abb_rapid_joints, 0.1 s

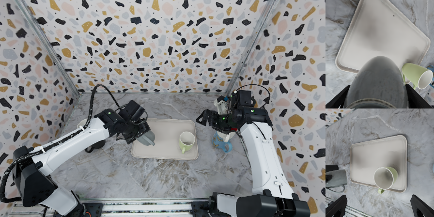R joints -8 77 81 -68 -28 9, 307 -268 250, 45 41 -79, -5 -88 -48, 93. L joints -43 97 86 -54 -1 -70, 300 35 174, 33 -28 -90, 40 -82 40, 76. Camera -59 -55 792, 64 -2 -77, -1 -100 2
T_ROB_R: MoveAbsJ [-8.4,77.3,81.0,-67.7,-28.3,8.8], vmax, fine, tool0;
T_ROB_R: g_MoveTo 93.3;
T_ROB_L: MoveAbsJ [-42.7,97.2,86.5,-54.3,-1.4,-69.9], vmax, fine, tool0;
T_ROB_L: g_MoveTo 76.0;

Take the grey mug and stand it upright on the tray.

T_ROB_R: MoveAbsJ [-3.8,71.8,71.8,-55.9,-35.6,20.7], vmax, fine, tool0;
T_ROB_R: g_MoveTo 94.6;
T_ROB_L: MoveAbsJ [-40.3,91.5,79.4,-41.6,5.8,-68.8], vmax, fine, tool0;
T_ROB_L: g_MoveTo 35.2;
